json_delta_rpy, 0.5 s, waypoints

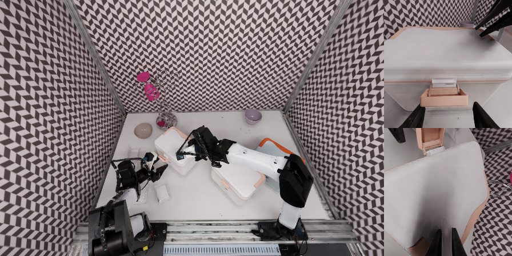R 334 102 171, 47 58 -67, 69 23 68, 10. L 285 239 118, 69 -68 -26, -69 -72 3, 59. Camera -109 62 878, 63 2 -78, 0 -100 -3

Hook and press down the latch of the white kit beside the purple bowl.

{"right": {"position": {"x": -4.6, "y": -4.6, "z": -14.7}, "rotation": {"roll": -2.5, "pitch": 2.5, "yaw": -0.1}}, "left": {"position": {"x": 11.3, "y": -2.6, "z": 0.9}, "rotation": {"roll": 0.4, "pitch": -1.7, "yaw": 2.2}, "grip": 0.64}}
